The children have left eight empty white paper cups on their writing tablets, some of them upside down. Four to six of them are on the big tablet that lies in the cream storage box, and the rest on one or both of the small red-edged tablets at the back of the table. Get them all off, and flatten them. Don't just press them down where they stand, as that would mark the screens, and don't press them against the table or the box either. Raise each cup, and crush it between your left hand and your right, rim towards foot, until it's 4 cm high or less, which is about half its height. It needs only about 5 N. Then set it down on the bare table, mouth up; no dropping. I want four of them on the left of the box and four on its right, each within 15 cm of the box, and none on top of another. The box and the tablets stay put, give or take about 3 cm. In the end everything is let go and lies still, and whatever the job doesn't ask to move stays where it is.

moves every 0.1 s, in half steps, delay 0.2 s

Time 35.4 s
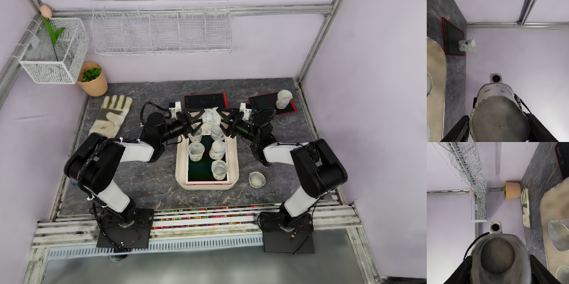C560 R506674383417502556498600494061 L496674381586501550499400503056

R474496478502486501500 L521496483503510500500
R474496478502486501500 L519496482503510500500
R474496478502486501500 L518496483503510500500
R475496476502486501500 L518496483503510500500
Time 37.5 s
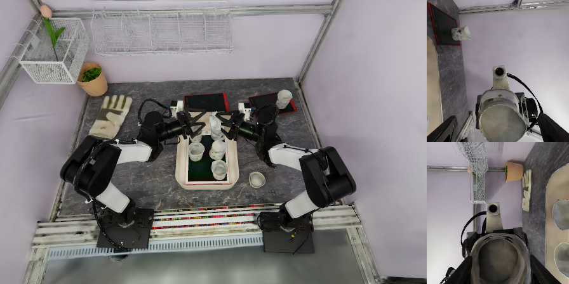C560 R508669374409505541506600502061 L495671376592502539504400494081

R591594496495516434500 L468546499511504548505
R592590498497516432500 L468544503514504551505
R595582497499516432500 L466548502514504554505
R598580494501516430500 L463554499514502554500
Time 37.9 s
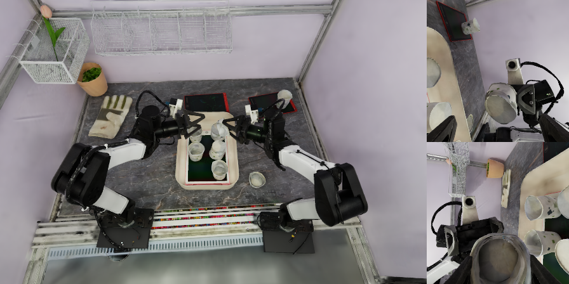C560 R516676370411526539530595506061 L494673373594516530522404482086

R602582492503516427500 L461558498513502555500
R604582492501516426500 L460558497513502555500
R607580488503516424500 L460556497515502557500
R610578488503516424500 L460554497516502558500
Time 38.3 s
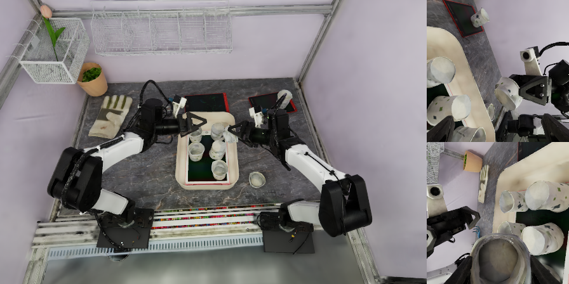C560 R522682366419545538552585512061 L494676371592532523539414468088

R612576485504516422500 L459554494517502561500
R615574485504516422500 L458554493517502561500
R616570483504514422500 L453560492518502562500
R616568483505514421500 L450566492518500562500
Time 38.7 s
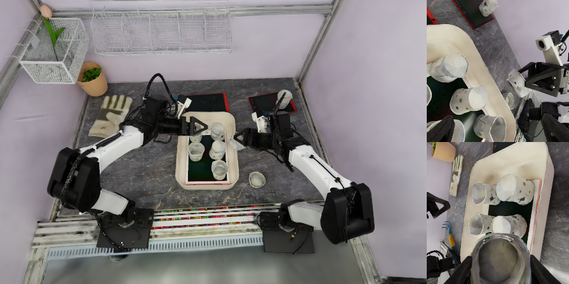C560 R530688362432563539572567517061 L493679368585549520552428454088

R616568480505514421500 L449570491518500562500
R615568477503514420500 L448570493520500563500
R604588476501512420500 L446568494521500561500
R595608474499512419500 L444566495523502563500
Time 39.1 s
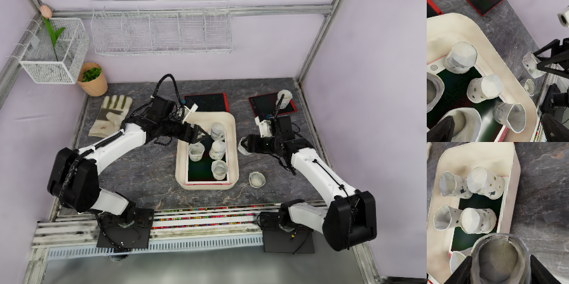C560 R539693360453577544588542523061 L492686364572566519562450439088

R583618480497514428500 L443560499521498559500
R576606493501516440500 L444552505518496552500
R570586508504520452500 L446546509514492544500
R566566513508520460500 L447540513511490538500
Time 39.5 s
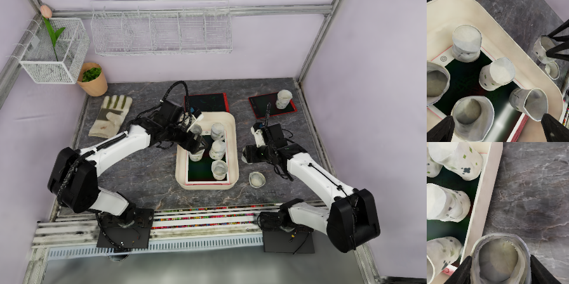C560 R541706355468586540594522526061 L491691360561577520564467430088

R560550513508520466500 L450534512509488532500
R560544510506520469500 L452536511509488532500
R560542508503520472500 L453536509510490533500
R562544505502520474500 L451538508509490534500
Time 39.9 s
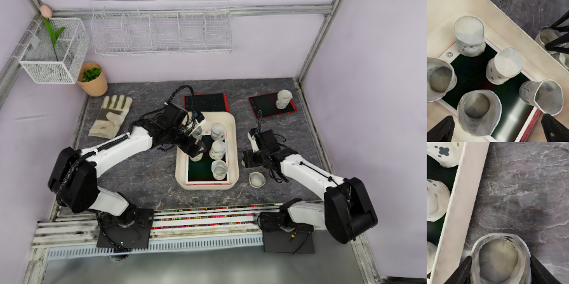C560 R541712356475587543595515527061 L490693360555581523564478426088

R562544502501520476500 L451538508507490533500
R560542501501518476500 L448540508506488532500
R560534501501518476500 L450540507507488533500
R561530499500518477500 L450542507506488535500
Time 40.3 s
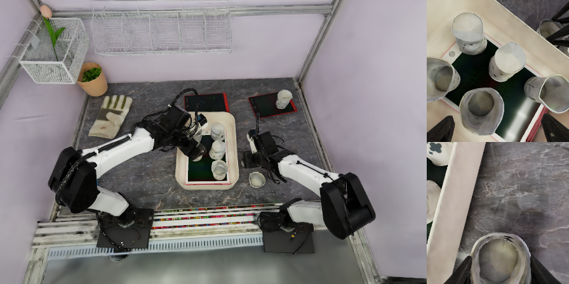C560 R541716357476587543595513527061 L490695359549583525562487423088

R560526498500518477500 L450540507504486531500
R561526496498518476500 L449538511501484526500
R562528495497518475500 L449532514500482523500
R562528495497518475500 L450530512500484520500
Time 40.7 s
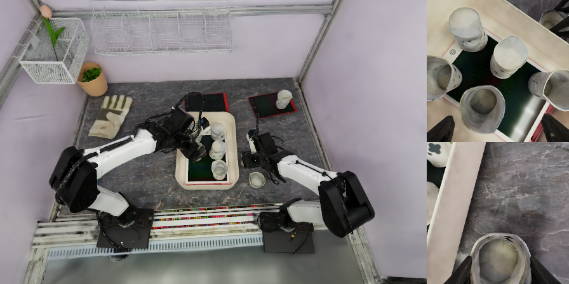C560 R541716357475586545595513527061 L489696358545585527561493421088

R556524495497516478500 L452530511498484519500
R547516498499514482500 L452530511498484519500
R536508499501512486500 L458528508498484516500
R523504500501506488500 L465524506497488513500
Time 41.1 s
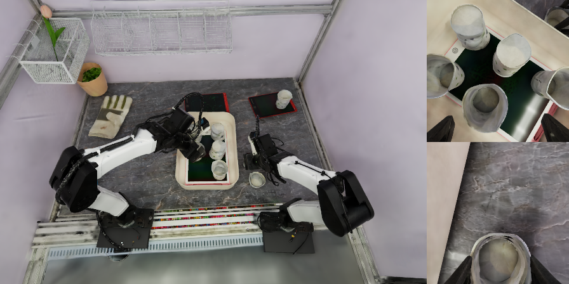C560 R545719357482588544597508523061 L488697358542586528562495421088

R513502500500504493500 L476516505498490509500
R507500500 L488508503499494504500
L496502502
hold
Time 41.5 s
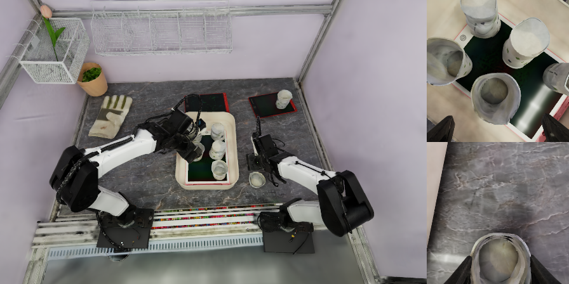C560 R548719357488589545598503520061 L483700359536589529565498424088

hold
hold
hold
R497498500499500502524 L511520508
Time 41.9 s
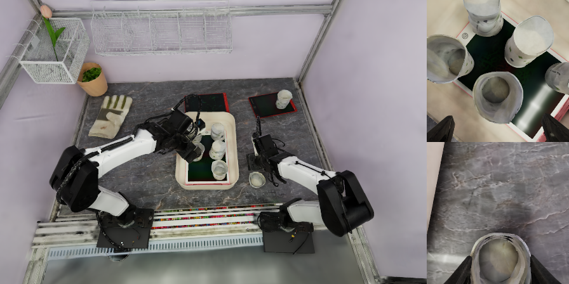C560 R548720357489589545598502520061 L483700359535589529566498425088

R497498500499500502524 L518538516
R497498500499500502513 L518536516
R498482493500500503508 L518524516
R500470487500500503508 L518506519508500493500
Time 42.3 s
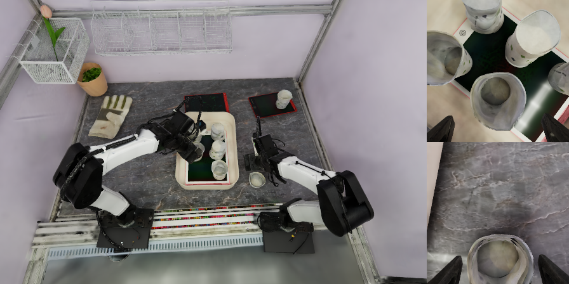C560 R549720356489589545598502520084 L484706360533591526566498425088

R499458484 L520504520508500493500
R497458485 L518508516506500495500
R497464488 L515508514504502495500
R497470490 L514504511504502495500
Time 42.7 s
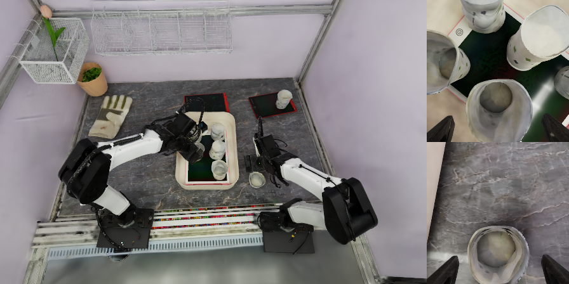C560 R550716354489589545598503520091 L485709361534590528567498425088

R497472490 L513502510504502495500
R495472494 L513500510505502496500
R494470495 L511502508
R492470497 L511504508
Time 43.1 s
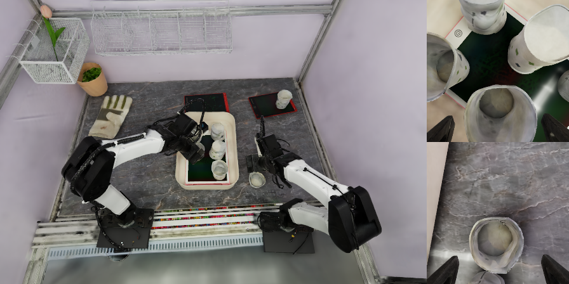C560 R551713352489589544598503519091 L486710362534590528567498425088

R493474500 L510502507
R493480502 L510498507
R492484504 L508496506
R492484507 L508496506
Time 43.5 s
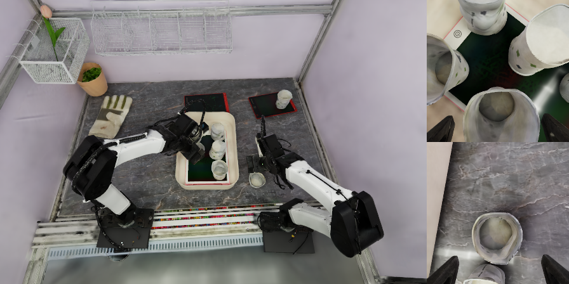C560 R551712351489590543598503520091 L486711362534590528567498426088

R492482507 L508496506
R491482508506500502500 L508496506
R494484508 L506496505
R496490505 L506496502
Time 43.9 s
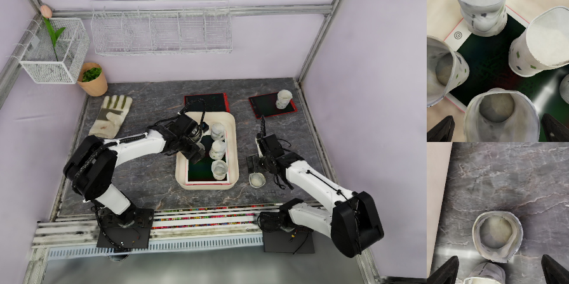C560 R550711351489589543598503520091 L487711363535589529567498426088

R499496504 L504498501
R499498502
hold
hold
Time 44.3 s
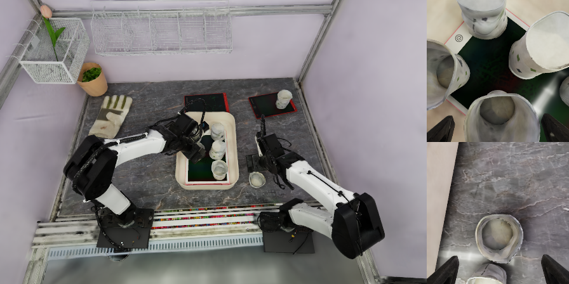C560 R550710351488589545598503520091 L487710363535589529567498426088

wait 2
L500500500500500500470
L500500500500500500470
L500500500500500500484
hold
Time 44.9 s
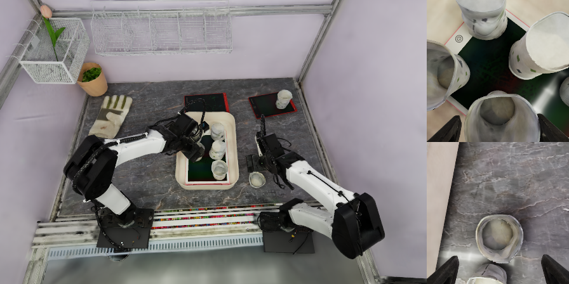C560 R550710351488589545598503520091 L487710364536589530567498425061

hold
hold
R499488502499502504500 L500484500498500499507
R498476503498502509500 L500468500
R492448504497502520500 L500426500494496491500
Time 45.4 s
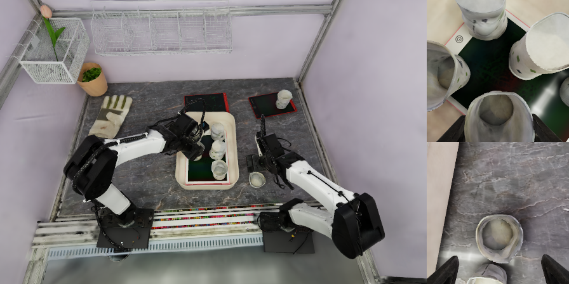C560 R550709351488589545598503520091 L487710364536589530567498425061

R489430502496502532500 L503388500493492482500
R486424502492504540493 L504354498490488470500
R478430499490502543493 L500340493484484462500
R471456498486500542488 L498360486478482463500
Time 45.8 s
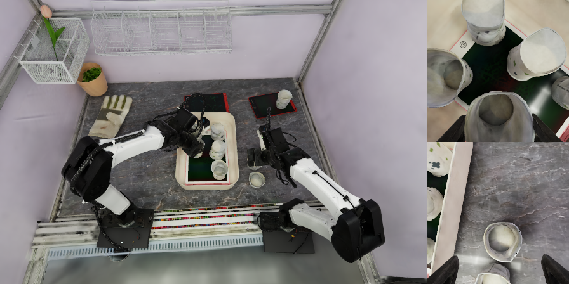C560 R549698355479585549598514517089 L488699365539587530568494427061

R466474499486498542492 L497382480474484465500
R467490500486498535500 L498414476475488471500
R464492508488498539492 L496436482473486467500
R458484518490500543492 L498444489473484459500
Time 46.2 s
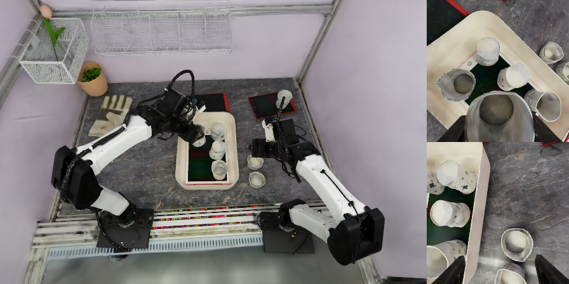C560 R545691356465581546593532515077 L489679366551581528571478433061

R456476532494502548488 L501456498475482453500
R451468538498502552492 L506464505476482449500
R450466540500502553488 L512474507477482447500
R450464540499502554492 L514478511478482446500
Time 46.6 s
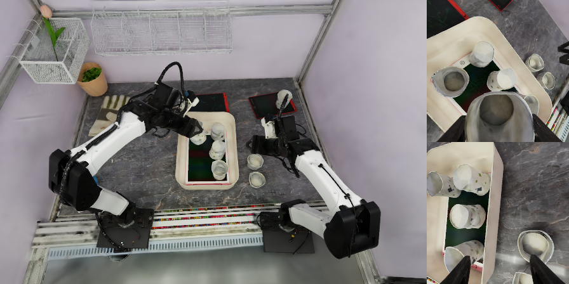C560 R541689359451576543586550510062 L487676367562575524572458445061

R450466540499502554488 L516472515481482443500
R452466539499502554492 L515464519484482442500
R454464538500502553488 L516458522486482442500
R455468536499502554492 L516456522486482442500
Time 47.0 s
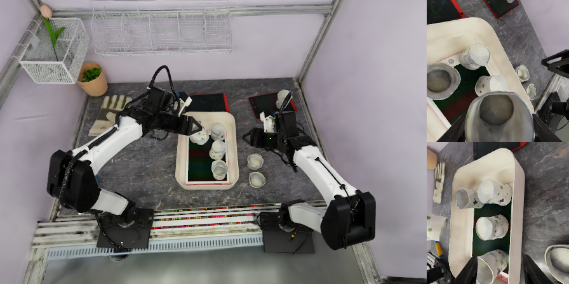C560 R534684366434561544570571507045 L488679370575562524566435462061

R456476534497502553489 L516456522486482442500
R457478533496502552492 L513454523486482442500
R459474534496502552488 L512452524489480442500
R457470533498502552492 L511454526489480442500
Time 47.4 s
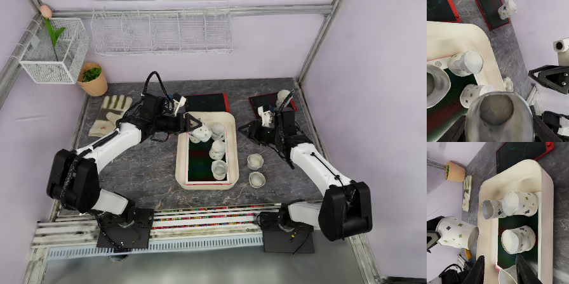C560 R528681371425547546554584503032 L489679373583548527554420476061

R459468531500502553488 L509456527488482443500
R458468528500500553492 L509456532488482443500
R455466526501500551492 L506460532488482443500
R455464526502500550495 L504462528487482445500
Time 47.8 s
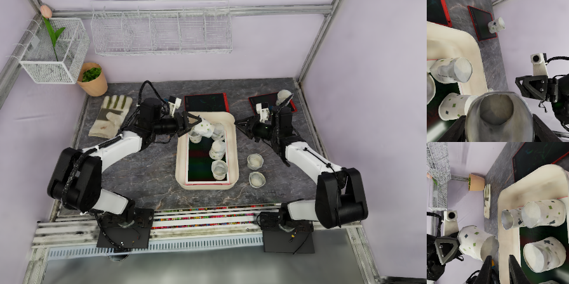C560 R524678378418530549534594498017 L490679376589531534536407489061

R468468516504498538500 L501458521494486458500
R471474508505498534500 L500452520498488463500
R473478502507500528500 L499454517501488468500
R468488499505498524500 L499468514499490472500
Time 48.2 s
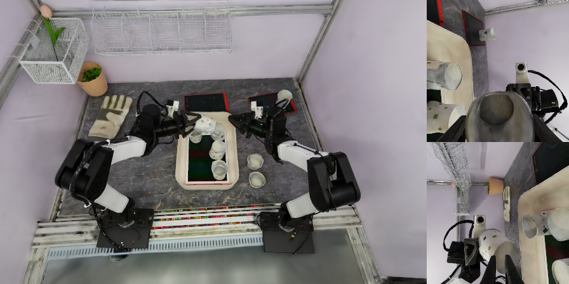C560 R518675382415514550514599497012 L491678380590516539518402499061

R474496498503500520500 L497480510495492476500
R484498501502502517500 L498478509497492480500
R490500500502504514500 L498476506501494483500
R488504499502502511500 L499478504501494483500
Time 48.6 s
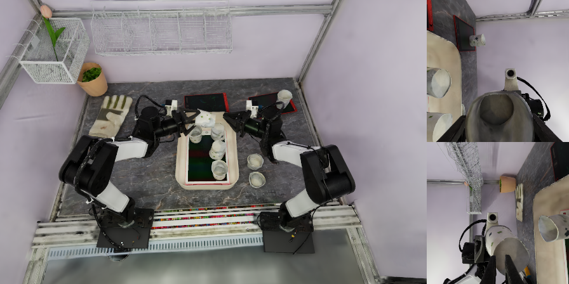C560 R513673382413505549504600497012 L490676382590509543508400503061

R487506497500502510500 L499486504499496484500
R487510497501502508500 L500488503500496487500
R492510497 L500486500500498490500
R500510497 L501484498503498492500
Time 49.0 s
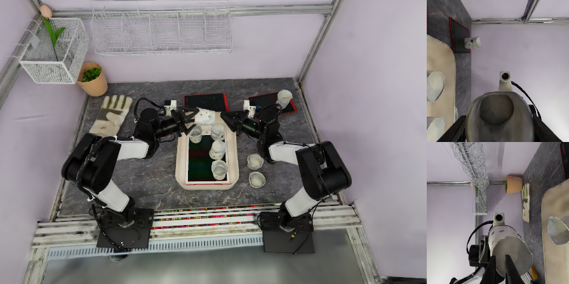C560 R510672383413500549499600497012 L490676383589504546503400505061

R505512496 L501486498502500494500
R505514496 L500488497
R504516495 L500492497
R504518495 L500494497
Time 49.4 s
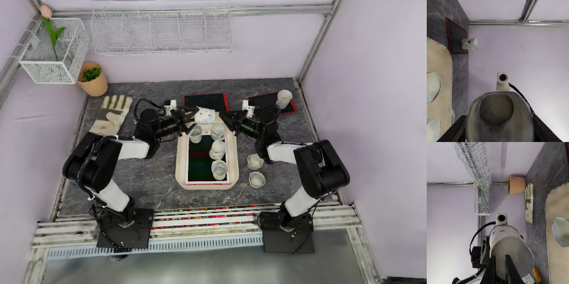C560 R510671383413498550497600498012 L490674383589502546500400504061

R504516495
R502510497
hold
hold
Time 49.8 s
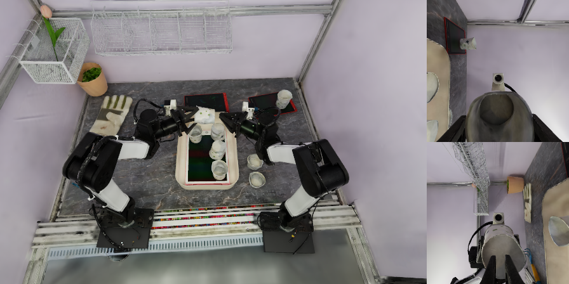C560 R510673382413499550497600497012 L490674383589501546499400504061

hold
hold
hold
hold
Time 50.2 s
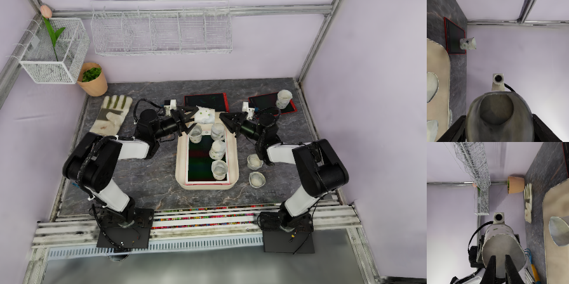C560 R510673382413498550497600498012 L490674383589501546499400504061

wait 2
R486500495 L513500493
R476500492 L524500488
R471502488 L529500485
R473502489 L523498490
R474500488 L519498492
R468500483 L524496488
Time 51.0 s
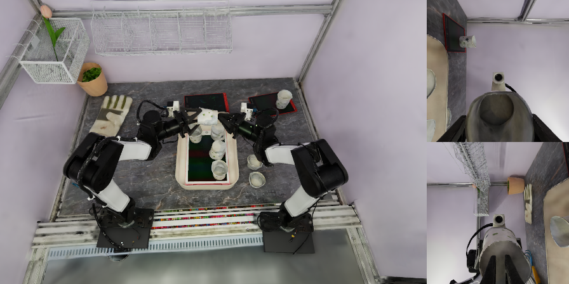C560 R508673382415498553497600498012 L493674382588502547499400505061

R463500476500490500500 L529496482
R457500470501486498500 L533496477503506500500
R454500468501484498500 L535496474503508500500
R459498468501484498500 L531494476503510500500
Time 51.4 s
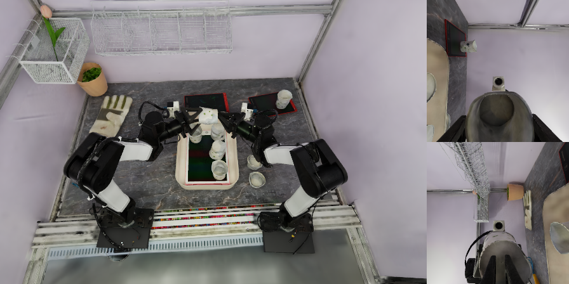C560 R508674383418499557497600498012 L494675383586502551499400505061

R465498471501484498500 L526494479503510500500
R468498473501484498500 L523494480503512500500
R469498471500482500500 L521494479503512500500
R469498471500482500500 L521494479503512500500
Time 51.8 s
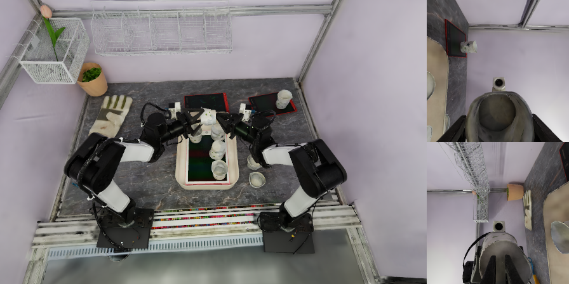C560 R506674383418499557497600498012 L495675382585502552499400505061

R469498471500482500500 L521494479503512500500
R472498474500484500500 L519494482503512500500
R479498479500486500500 L514494485503510500500
R485498486500490500500 L509494492503508500500
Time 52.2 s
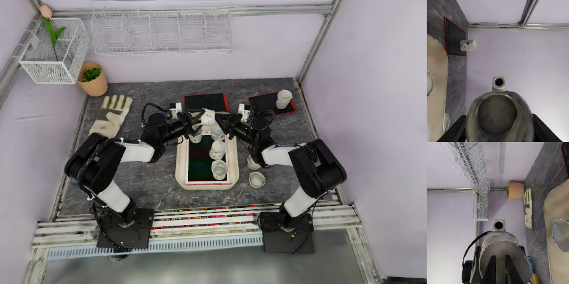C560 R504674381417499555497600498012 L497675381587502550500400505061

R492498491500492500500 L505494496
R495498496 L503494500
R496498499 L502494501
R496498499 L502494501
